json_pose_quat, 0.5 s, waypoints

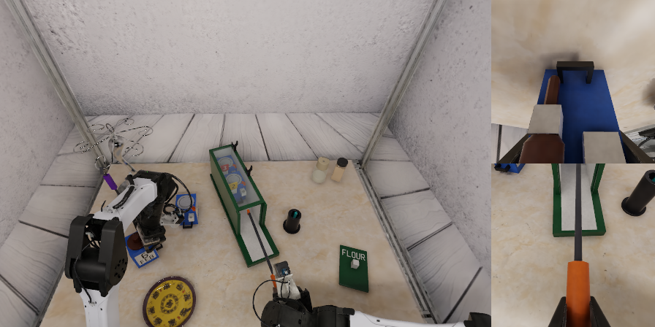R 166 -111 115, 72 18 -67, 27 -96 3, 20. L 342 297 81, -20 34 -92, -84 -54 -1, 71. Camera -75 5 863, 69 -4 -72, -4 -100 2
{"right": {"position": [0.166, -0.111, 0.115], "rotation": [0.042, -0.903, -0.129, -0.407], "gripper": 0.020}, "left": {"position": [0.342, 0.297, 0.081], "rotation": [0.103, -0.860, 0.468, 0.174], "gripper": 0.071}}

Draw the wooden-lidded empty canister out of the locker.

{"right": {"position": [0.212, -0.095, 0.113], "rotation": [0.092, -0.885, -0.169, -0.423], "gripper": 0.000}, "left": {"position": [0.337, 0.297, 0.075], "rotation": [0.104, -0.856, 0.472, 0.183], "gripper": 0.094}}
